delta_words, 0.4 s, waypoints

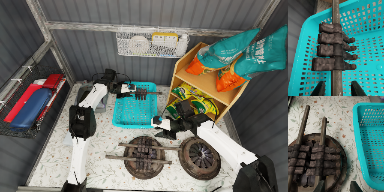R 79 689 320, -74 67 6, 5 -3 100, 33. L -72 746 621, 73 62 28, -1 42 -91, 35. Camera 871, 2 78 62, 100 -2 0

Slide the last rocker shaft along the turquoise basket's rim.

R right 2 down 4 away 4 tipnear 1 cw 1 tipright 1 open 1 L right 2 down 9 away 7 tipaway 0 open 1
